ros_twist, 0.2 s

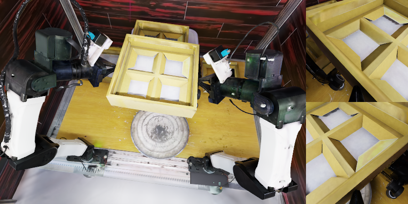R 190 -157 460, 50 66 -56, 73 -67 -14, 0. L 215 125 469, 52 -68 -51, -74 -66 12, 0. Camera -132 -25 914, 46 3 -89, 8 -100 1

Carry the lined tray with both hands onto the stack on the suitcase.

right_twist: {linear: {x: 0.135, y: 0.006, z: -0.014}, angular: {x: 0.07, y: 0.07, z: -0.10}}
right_gripper: {position: 0.000}
left_twist: {linear: {x: 0.136, y: -0.007, z: -0.019}, angular: {x: -0.05, y: 0.04, z: 0.09}}
left_gripper: {position: 0.000}
